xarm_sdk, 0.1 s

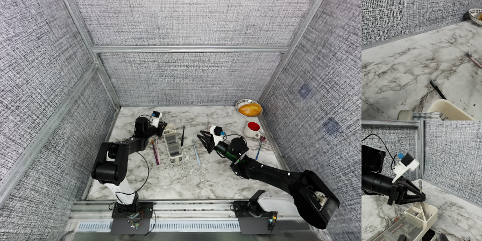R 289 -41 249, 61 79 5, 79 -61 0, 25. L 446 164 143, 72 -61 -32, -60 -79 13, 17. Camera -127 57 853, 65 0 -76, -1 -100 -1
right.set_servo_cartesian([289.3, -40.6, 249.4, 1.9, -87.3, -129.7])
right.set_gripper_position(236)
left.set_servo_cartesian([446.3, 163.8, 142.6, 157.9, -69.7, -16.7])
left.set_gripper_position(157)

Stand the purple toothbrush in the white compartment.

right.set_servo_cartesian([289.3, -40.6, 249.6, 2.7, -87.2, -130.5])
right.set_gripper_position(241)
left.set_servo_cartesian([415.3, 184.9, 151.1, 157.1, -64.5, -14.8])
left.set_gripper_position(166)
